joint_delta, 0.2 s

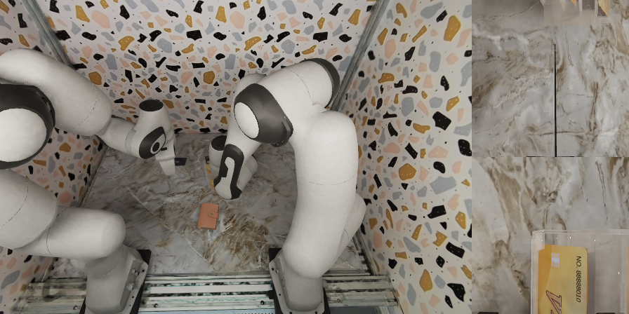R joints 43 21 -8 -151 -22 180 -3, 345 -34 57, 14 4 -99, 95 27 15, 54. L joints -5 -9 -17 -160 0 155 97, 362 167 176, 7 2 -100, -96 -28 -7, 1. Camera -208 -72 868, 65 -3 -76, -2 -100 2

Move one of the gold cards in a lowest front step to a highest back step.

R507518495507500514505502 L500500500500500500500499
